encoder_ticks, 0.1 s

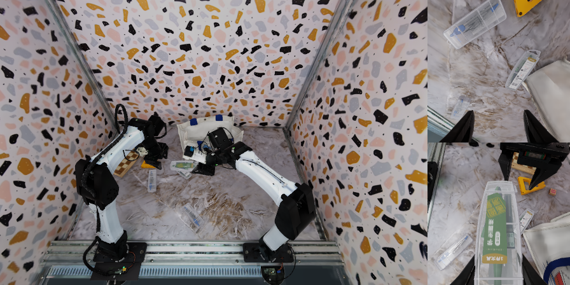R joints 36 91 81 -44 -31 -41, 275 3 233, 12 72 -69, 99 -8 9, 41. L joints -18 110 103 -80 8 -90, 346 168 164, 2 -16 -99, 95 -30 6, 57. Camera -148 -63 884, 65 -1 -76, 0 -100 2
2455,3078,2973,1549,1695,1582,41,1841,3296,3218,1136,2141,1019,57

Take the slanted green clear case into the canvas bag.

2359,3163,3213,1455,1554,1365,34,1849,3415,3253,1248,2178,1188,56
